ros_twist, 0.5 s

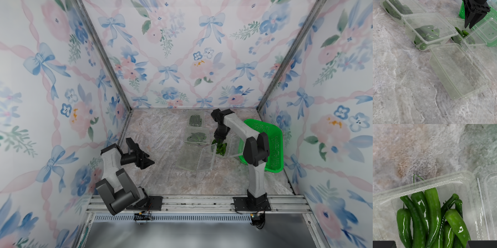R 356 -155 81, 8 -19 -98, -58 -81 11, 20. L 204 281 128, 45 -79 -41, -70 -60 39, 74. Camera -126 59 886, 62 1 -78, 1 -100 -1

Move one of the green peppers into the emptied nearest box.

right_twist: {linear: {x: 0.000, y: 0.000, z: 0.000}, angular: {x: 0.00, y: 0.00, z: 0.00}}
right_gripper: {position: 0.023}
left_twist: {linear: {x: 0.000, y: 0.000, z: 0.000}, angular: {x: 0.00, y: 0.00, z: 0.00}}
left_gripper: {position: 0.074}
